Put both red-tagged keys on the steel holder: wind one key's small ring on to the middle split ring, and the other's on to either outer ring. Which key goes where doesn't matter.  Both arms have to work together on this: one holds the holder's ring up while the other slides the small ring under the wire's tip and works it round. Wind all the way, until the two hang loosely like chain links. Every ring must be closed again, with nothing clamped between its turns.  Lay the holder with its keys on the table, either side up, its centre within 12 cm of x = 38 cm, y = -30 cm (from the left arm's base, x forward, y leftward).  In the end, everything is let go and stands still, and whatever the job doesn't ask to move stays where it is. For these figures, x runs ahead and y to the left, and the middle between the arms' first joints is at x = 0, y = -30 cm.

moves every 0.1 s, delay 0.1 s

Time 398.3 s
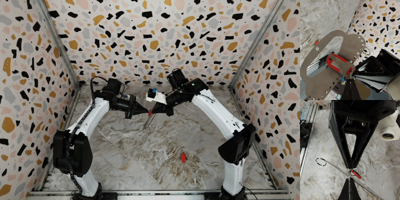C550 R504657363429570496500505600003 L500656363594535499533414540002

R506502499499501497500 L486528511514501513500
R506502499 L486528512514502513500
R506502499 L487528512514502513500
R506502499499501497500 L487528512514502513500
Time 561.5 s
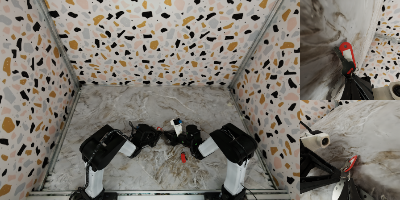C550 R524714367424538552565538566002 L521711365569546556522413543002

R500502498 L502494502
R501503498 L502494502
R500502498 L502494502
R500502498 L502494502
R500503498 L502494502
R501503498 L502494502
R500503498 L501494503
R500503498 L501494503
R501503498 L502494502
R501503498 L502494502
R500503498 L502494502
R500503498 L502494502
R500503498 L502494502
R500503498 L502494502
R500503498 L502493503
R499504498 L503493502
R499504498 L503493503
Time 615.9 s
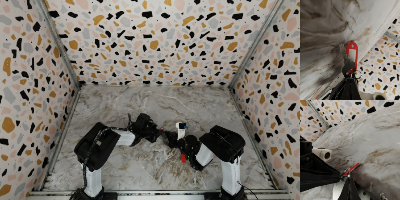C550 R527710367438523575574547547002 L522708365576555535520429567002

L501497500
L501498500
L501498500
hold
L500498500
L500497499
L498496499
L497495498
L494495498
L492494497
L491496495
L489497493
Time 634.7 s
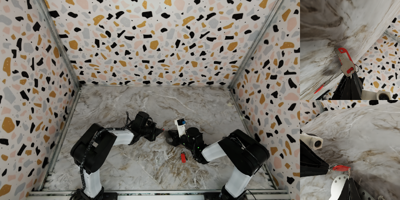C550 R531710367438538569579532553002 L522705365576555533520431569002

R500482499509504519500 L507509497494501504500
R500484499508503516500 L507510497494501504500
R500488500506503513500 L506510497495501503500
R501488500505502510500 L505510496495501503500
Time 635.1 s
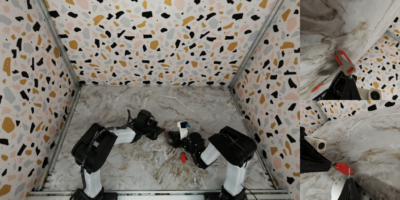C550 R531710366436528572576540552002 L524704365576556532521432570002

R501491500504502507500 L503511496496501503500
R501494499503502505500 L504510497496501502500
R501497499502502503500 L504509497497501502500
R501498498501501503500 L503509496497501502500
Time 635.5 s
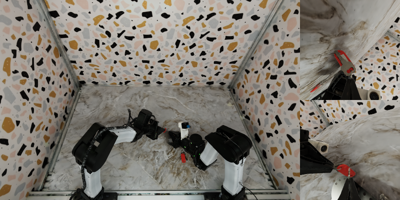C550 R531710366436525572575541552002 L524704366576557531521433571002

R501497498501501503500 L503509496497501502500
R501497498 L503509496497501502500
R501497498 L503509496497501502500
R501497498 L503509496497501502500
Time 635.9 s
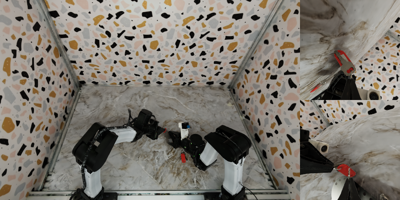C550 R531710366436525572575542552002 L524704365576558531522433571002

R501497498 L502508496
R500498499 L501506498
R500498500 L499505498
R500498500 L499505498
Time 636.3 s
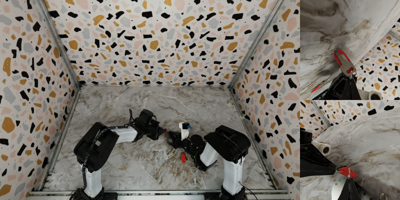C550 R531709366435523573574543552002 L525705365576558530523434572002

L498505498
L498505498
L498504498
L498504498
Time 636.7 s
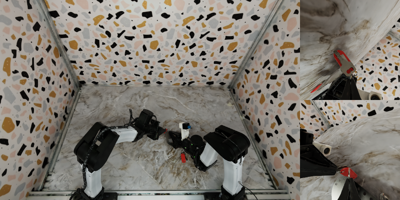C550 R531709366436522573574543552002 L526705365576558529523434572002

L498504498
L498504498
L498504498
L499504498
L499504498
L499504498
L499504498
L499504498
L499504498
L499504498
L499504498
L499504498
L499503498
L499503498
R500499500 L499502498498499500500
R500498500 L499501498497498499500
R500497500 L499500498496498499500
R500495500 L499498499495498498500
R500493499501500500500 L500497499496498498500
R500492500 L500496499496498498500
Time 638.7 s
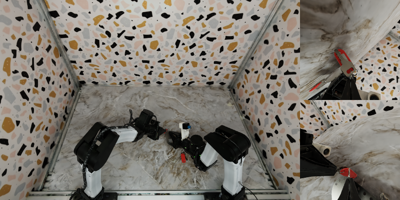C550 R532708365436523573574543552002 L526705365576558529520437575002

R500492500502501501500 L500495500497498498500
R500493500 L500494500497498498500
R500493500 L500494500
R499492501 L500494501
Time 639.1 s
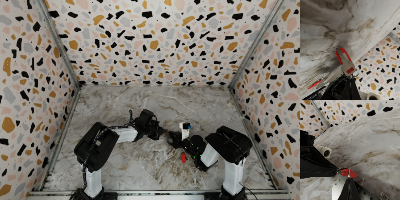C550 R532708365436523573575543551002 L526705364577558528518439577002

R499492501 L499494502
R499492501 L499494502
R499493501 L499494502
R499494501 L499494502
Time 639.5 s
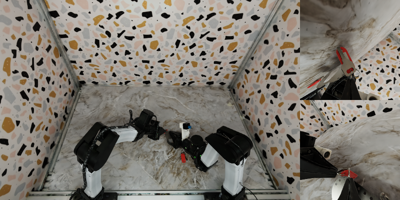C550 R532707365436522574575543551002 L526705364577558527518440578002

R499496501 L499494502
R500498501 L500494502
R500498501 L500494503
R500498501 L501494503
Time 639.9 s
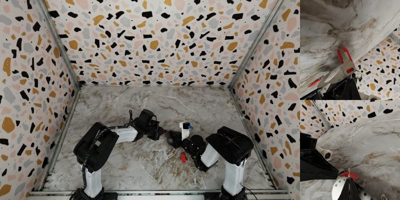C550 R532707365436522574574543552002 L526705363576559527518441578002

R500498501 L501494503
R500498501 L502494502503500498500
R500498501 L502494503503500498500
R500498501 L502495502
L502495503
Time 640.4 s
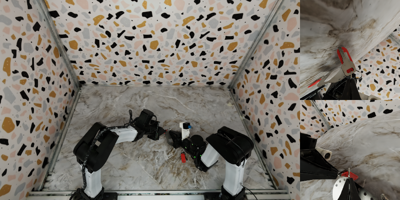C550 R532707365436522574574542552002 L525705364576559527518441578002

L502495502
L502495502
L502495501
L502495501
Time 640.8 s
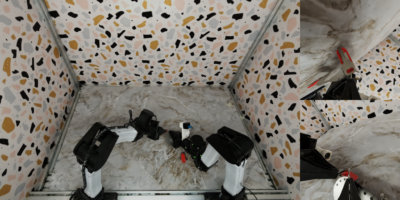C550 R532707365436522574574542552002 L525705364576559528518440578002

L501495501
L501495502
L501496501
L502496501
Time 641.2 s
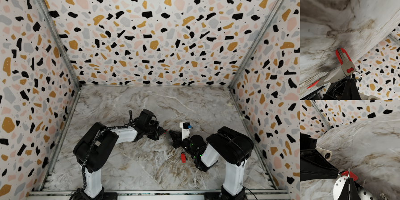C550 R532706365436522574574542552002 L525705364576558528518439578002

L502496500
L501497500
L501497500
hold
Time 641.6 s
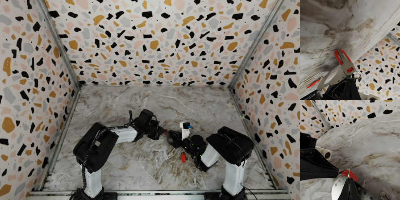C550 R532706365436522574574542552002 L526704364577558529517439577002

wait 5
L501500500
L501501500
L502501501
L502501501
L503502502
L503503502
L504502502
L504503502
L504503502
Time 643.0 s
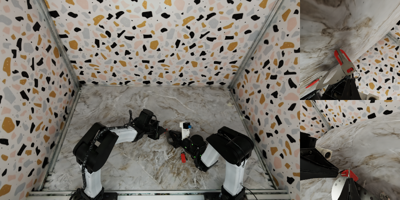C550 R532706365436521574574542552002 L526703364577557529517438577002

L505503502
L505503502
L505503502
L506502502
L505503502
L503503502
L501504501
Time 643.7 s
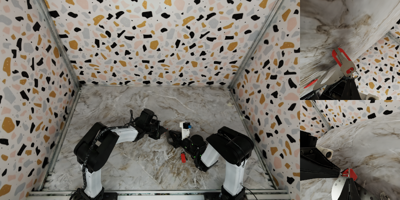C550 R532706365436521574574542552002 L527703365577557528517438577002

L500503501
L500502501
L499502500
L499502500
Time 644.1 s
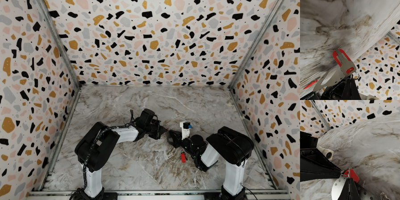C550 R532706366437521575575542551002 L527704365577557529517438577002

L499502500
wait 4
R499501499500499500500 L500501500
R498500498500498500500 L500500501
R497500497 L500499502
R495500496500496501500 L500497503501499500500
R493500494500495501500 L501496504502499500500
R492499493500495501500 L501495505
R491499492500494501500 L501494505503499499500
R491499492500494501500 L502493505503500498500
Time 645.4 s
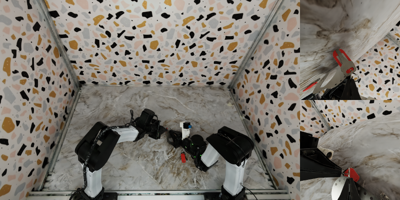C550 R532706366437521574575542551002 L527704366576558530517438577002

R490499492500493501500 L502492505503500498500
R490499492500493501500 L503492505503500498500
R490499491500493501500 L503492505503500498500
R490499492500493501500 L503492505503500498500
R490499492500493501500 L503492504502500498500
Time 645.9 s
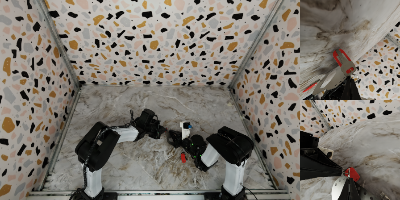C550 R532706366437521574574542551002 L527704366576558531516438577002

R490499492500493501500 L503491504503501498500
R490499492500493501500 L503492504502501498500
R490499492500494501500 L503492504502501498500
R490499492500494501500 L503492504502501498500
R490499492500494501500 L503492503502501498500
R491499492500494501500 L503493503503500498500
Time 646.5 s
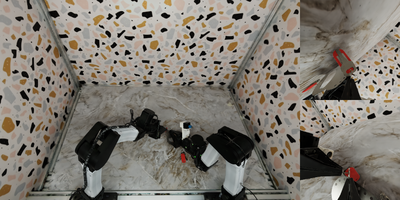C550 R532706366436521574574542552002 L527704366575558531517438577002

R491500492500494501500 L503493503503501497500
R491500493500494501500 L502493503502501497500
R492500493500495501500 L502493502502501498500
R494500495500496501500 L502494500
R496500497500497500500 L502495499501501498500
R498500499499499500500 L501496498500502498500
R500500501499500500500 L501497496
R501500502 L501497496
R501500502 L501498495499502498500
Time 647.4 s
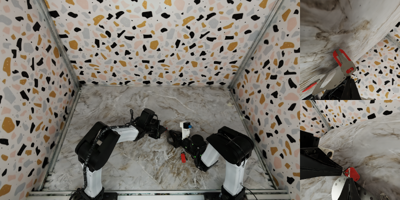C550 R532706366436521574574543552002 L527704366576558530516438577002

R501500502 L501497495
R501500502 L501498495
R501500502 L501498495
R501500502 L501498495
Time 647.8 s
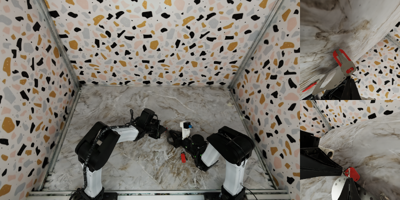C550 R532706366436521574574543552002 L527704366576558530516438577002

R501500502 L501498495
R501500502 L501498495
L501499496
L500499497
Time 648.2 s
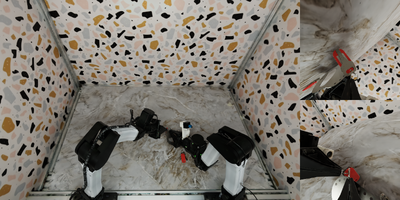C550 R532706366436521573574543552002 L527704366576557530516438577002

L501500497
L501500498
L501500498
L502500499
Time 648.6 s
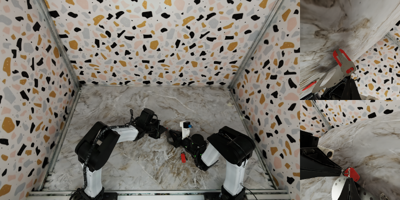C550 R532706366436522573574543552002 L527704366577557529516438577002

L502500499
L502500499
L502500499
L502500499
L502500499
L502501499
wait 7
R501500500 L496503504500498502500
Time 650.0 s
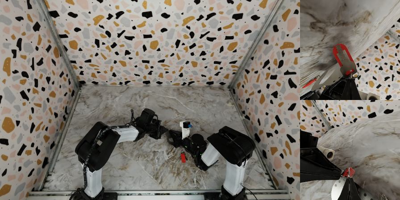C550 R532706366435522573574543552002 L529703365579555527517438576002

L495503505500497503500
R501501500 L495503505500497503500
R501501499 L495503506499497503500
R501501499 L495503506499498503500
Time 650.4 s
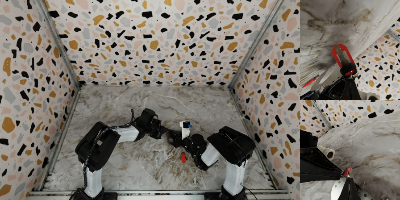C550 R532706366435521573574543552002 L529702365579555527517438576002

R501503499 L495503505499498503500
R501503498 L495504505500498502500
R501504498 L496504504
R501504497 L495504504
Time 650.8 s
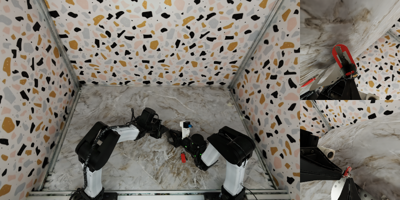C550 R532706366436521574574543552002 L529702365579556527518439577002

R501504497 L495504504
R501504497 L496504503
R501504497 L497504503
R501504497 L497504503
R501504497 L497503502
R501503497 L497503502
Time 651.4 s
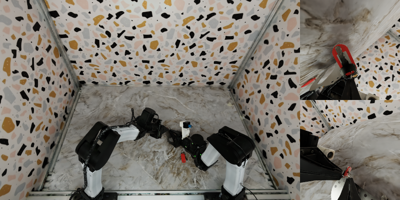C550 R532706366436521574574543552002 L529702365579556526518439577002

R501503498 L497502502
R500503498 L497502502
R500502499 L497502502
R500502499 L497502503
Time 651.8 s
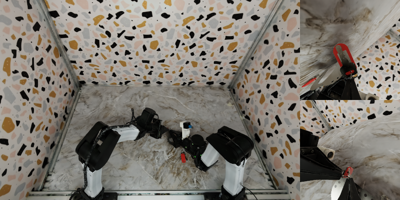C550 R532706366436521574574543552002 L529702365579556526518439577002

R500502499 L497502503
R500502499 L497502503
L498501503
L498501503
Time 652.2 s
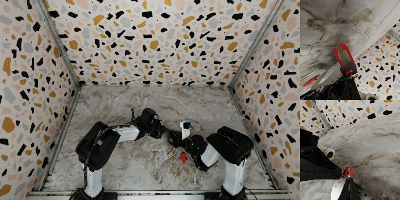C550 R532706366436521574574543552002 L529703365578556526518439577002

L498501503
L498501503
L498501503
L498501502
L499500502
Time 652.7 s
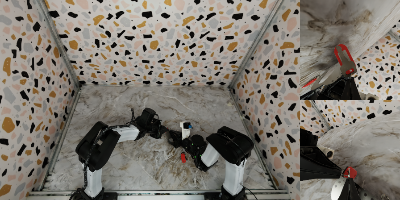C550 R532707366437522574575543551002 L529703365578557527518439577002

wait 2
R499498499
R499499499
R499499499
R499498499
R499498499
L500499500
R499499500 L500499499
R500499500 L499498499
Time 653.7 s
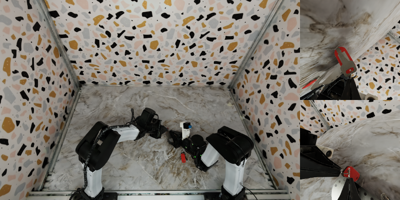C550 R532707366437522574575543551002 L529703365577557527518439577002

R500500501 L498498498
R501500501 L498498498
L497497498
L499497495
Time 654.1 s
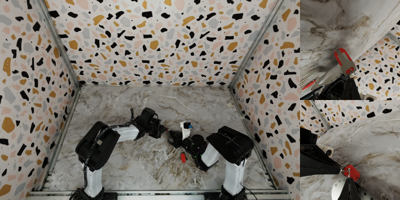C550 R531707365434521572572544554002 L526703369575558532515438577002

R504501505501504499500 L506497486498505498500
R507502508501507498500 L510497481498507497500
R508502509500507498500 L511497480498507497500
R507502508500506498500 L509497481498507497500
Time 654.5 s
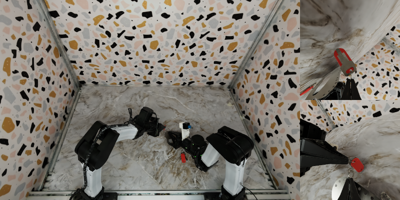C550 R530706364433520571571544555002 L525704370574559534514438577002

R506501508500505499500 L510496482498507497500
R505501507500504499500 L510495482498507497500
R505501507500504499500 L510495482498507497500
R505501507500504499500 L510495482498507497500
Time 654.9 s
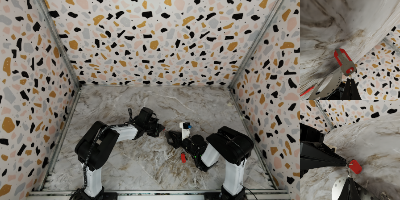C550 R531706364433520572572544554002 L524705369574559534514438577002

R505501507500504499500 L510495482498507497500
R505501506500504499500 L510495483498507497500
R505501506500504499500 L509495485498506497500
R504501506500503499500 L506494490499504497500
R502501504 L503494495499502498500
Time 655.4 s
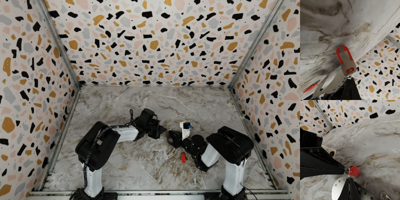C550 R532706365435520573573543553002 L526705366576558529517439577002

R500500502 L503494498
L503495500
L502497501
L501498502
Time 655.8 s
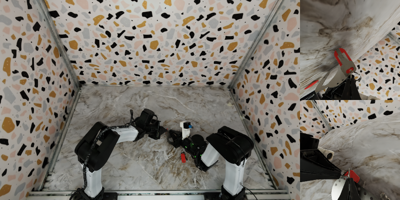C550 R532706366436521574574543552002 L527704365577557528518439577002

L501499503
R499500500 L501498503
L501498503
L501499503
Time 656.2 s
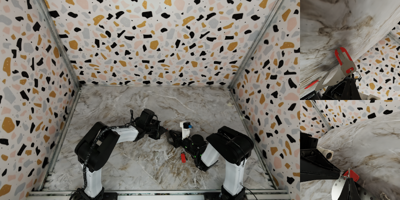C550 R532706366436521574574543552002 L527704365577557528518439577002

L501498503
R499498500 L501498503
R499498500 L501499503
L500500503
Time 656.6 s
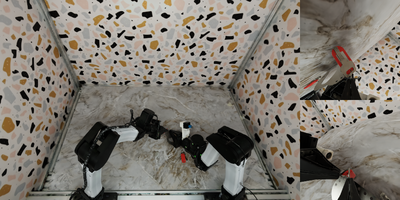C550 R532706366436521574574543552002 L528703365577557528517439577002

R500498500 L499502501
L499502501
L499502501
L499502501
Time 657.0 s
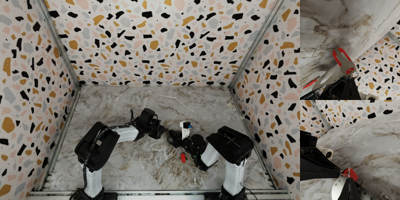C550 R532706366436521574574543552002 L528703365577557528517439577002

L499502501
L499502501
L499502500
L500502500
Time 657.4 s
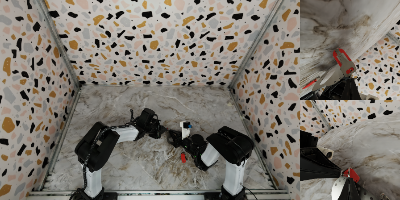C550 R532706366436521574574543552002 L528703365577557529517439577002

L499502500
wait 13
R500500499
hold
L500501500
R500500498 L500502501
L500501501
L501501501
hold
R499499499
R499499499
R499499499
R498498499
R498498500
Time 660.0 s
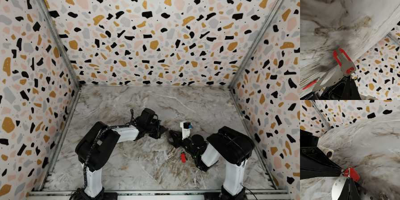C550 R532706366436522574574543551002 L528704366577557528517439577002

R499498500
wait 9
L500500501
hold
hold
L500500501
hold
hold
R498500499
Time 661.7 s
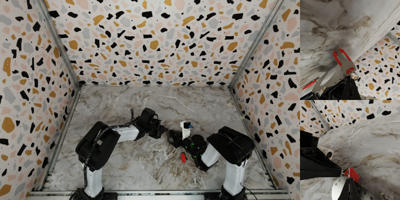C550 R532706366437521575575543551002 L528703366577557528517439578002

R498500499
R498500499
R498500499
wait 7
L500500501
L500499502
hold
R499500499 L500499502
L500499502
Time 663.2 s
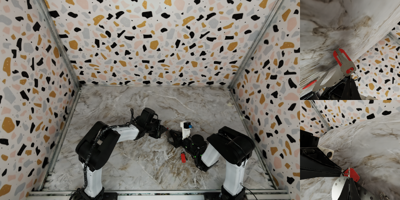C550 R532706366437521575575543551002 L528703366577558527518440578002

L500499502
L500499502
L500499502
L500499502
L500499502
L500499502
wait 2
L502497500
R502504500 L503495499
